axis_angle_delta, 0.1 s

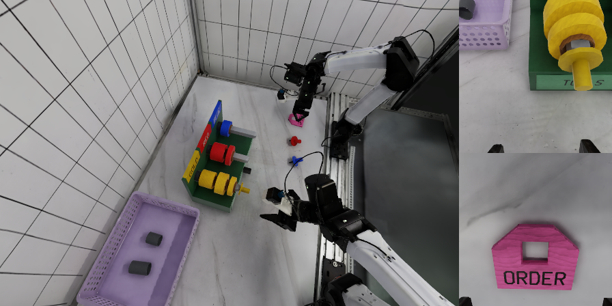R 198 -369 57, -3 0 -100, -7 -100 0, 92. L 264 139 150, 81 -2 -59, -2 -100 0, 49. Camera 317 346 798, 15 -48 -86, -96 -28 -1

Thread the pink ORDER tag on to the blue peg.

right position: 0.3 0.3 -1.2; rotation: -0.49 -0.87 -0.04 1.2; gripper: 9.2
left position: 0.0 0.0 0.0; rotation: 0.74 0.25 -0.63 0.1; gripper: 5.0
